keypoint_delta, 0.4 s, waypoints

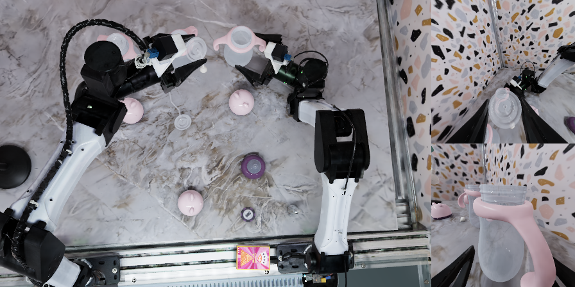R 97 890 336, -89 -2 46, 46 -5 89, 94. L -33 663 254, 88 15 46, 44 12 -89, 47. Camera 943, 1 99 10, 100 -1 0

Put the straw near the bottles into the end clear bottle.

R487505505499500493501512503 L558501534492456537479470520
